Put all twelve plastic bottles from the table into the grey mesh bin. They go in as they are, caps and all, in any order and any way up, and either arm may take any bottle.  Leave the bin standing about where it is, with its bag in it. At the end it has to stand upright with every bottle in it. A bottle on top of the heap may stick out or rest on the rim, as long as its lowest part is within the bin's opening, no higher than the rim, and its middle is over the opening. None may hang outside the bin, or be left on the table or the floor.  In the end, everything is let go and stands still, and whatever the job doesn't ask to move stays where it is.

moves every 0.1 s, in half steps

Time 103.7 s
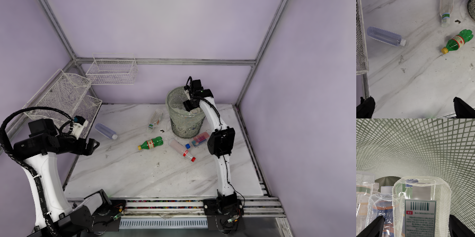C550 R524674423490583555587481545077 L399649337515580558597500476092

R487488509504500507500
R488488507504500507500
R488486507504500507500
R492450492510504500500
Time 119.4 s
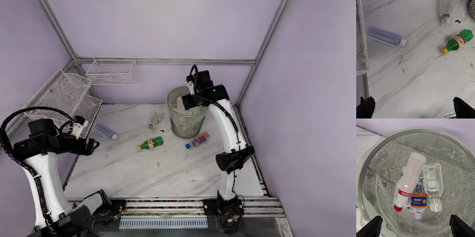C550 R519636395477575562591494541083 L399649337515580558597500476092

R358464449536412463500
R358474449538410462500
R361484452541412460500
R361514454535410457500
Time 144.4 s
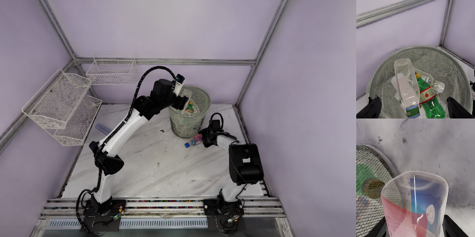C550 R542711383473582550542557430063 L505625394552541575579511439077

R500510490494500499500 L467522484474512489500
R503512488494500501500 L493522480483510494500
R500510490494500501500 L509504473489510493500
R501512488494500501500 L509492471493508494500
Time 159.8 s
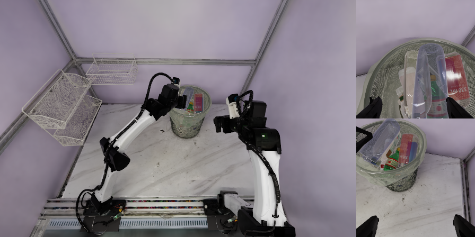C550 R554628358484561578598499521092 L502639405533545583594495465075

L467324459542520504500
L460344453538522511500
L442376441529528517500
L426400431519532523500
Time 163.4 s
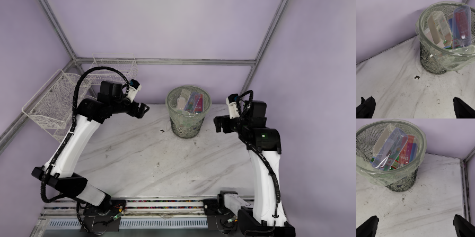C550 R554628358484561578598499521092 L455628378543561567584501446091

hold
hold
hold
hold
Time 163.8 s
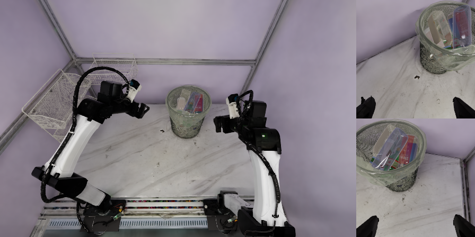C550 R554628358484561578598499521092 L455628378543561567584501446091

done
